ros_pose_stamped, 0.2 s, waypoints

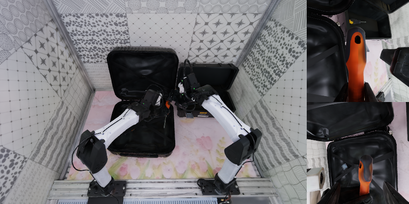R 396 -56 275, 42 48 -77, -10 -82 -57, 64. L 355 -25 230, 38 -66 -65, -19 -75 64, 21. Camera -104 58 895, 62 -1 -78, -1 -100 0
right_pose: {position: {x: 0.3961, y: -0.0556, z: 0.2752}, orientation: {x: -0.934, y: 0.112, z: -0.191, w: 0.281}}
right_gripper: {position: 0.0638}
left_pose: {position: {x: 0.3549, y: -0.0248, z: 0.2299}, orientation: {x: 0.909, y: -0.020, z: 0.214, w: 0.356}}
left_gripper: {position: 0.0212}

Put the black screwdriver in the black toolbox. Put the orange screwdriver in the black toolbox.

right_pose: {position: {x: 0.4124, y: -0.0395, z: 0.2407}, orientation: {x: -0.933, y: 0.123, z: -0.190, w: 0.278}}
right_gripper: {position: 0.0649}
left_pose: {position: {x: 0.3550, y: -0.0249, z: 0.2301}, orientation: {x: 0.909, y: -0.019, z: 0.215, w: 0.356}}
left_gripper: {position: 0.0000}
